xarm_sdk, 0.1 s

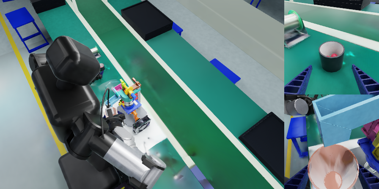R 153 9 173, 20 84 -50, 97 -23 0, 79. L 277 499 30, 81 54 -25, 55 -83 0, 75. Camera 26 -536 1228, 29 45 -84, 83 -55 0
right.set_servo_cartesian([153.2, 8.7, 172.7, -179.9, -60.2, 76.3])
right.set_gripper_position(651)
left.set_servo_cartesian([277.0, 498.7, 30.4, -179.7, -75.5, 33.3])
left.set_gripper_position(619)

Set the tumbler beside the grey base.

right.set_servo_cartesian([157.4, 26.9, 174.7, -180.8, -60.1, 79.1])
right.set_gripper_position(521)
left.set_servo_cartesian([276.8, 498.8, 30.4, -179.7, -75.5, 33.4])
